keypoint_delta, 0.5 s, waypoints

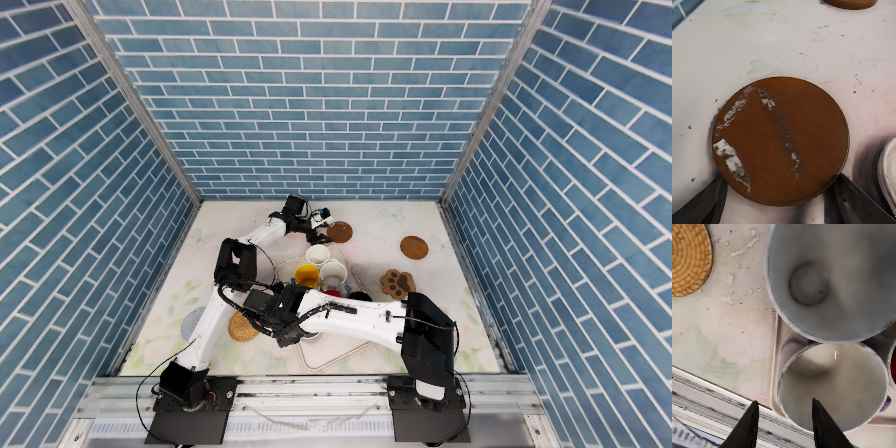R -103 685 194, -8 98 16, 86 -2 50, 36. L -29 788 606, 82 56 15, 18 0 -98, 79. Camera 801, 1 77 64, 100 -1 0

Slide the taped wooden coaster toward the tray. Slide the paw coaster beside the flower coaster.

R500496500500499509493499504 L510506500497502501498506492
